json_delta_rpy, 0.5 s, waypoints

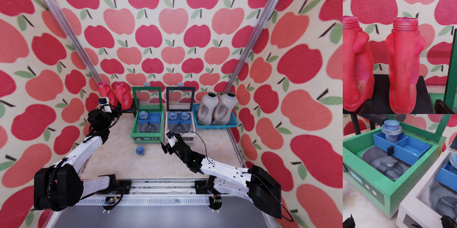R 247 -30 179, 76 56 -34, 61 -79 8, 93. L 439 330 299, 100 -1 -6, 0 -100 3, 68. Camera -52 -55 797, 64 0 -77, 0 -100 0

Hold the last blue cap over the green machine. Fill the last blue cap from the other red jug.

{"right": {"position": {"x": -59.4, "y": 127.1, "z": -43.7}, "rotation": {"roll": -1.0, "pitch": 7.2, "yaw": -1.1}, "grip": 1.00}, "left": {"position": {"x": -5.8, "y": -2.4, "z": 5.5}, "rotation": {"roll": 1.2, "pitch": -2.2, "yaw": -1.5}, "grip": 0.72}}
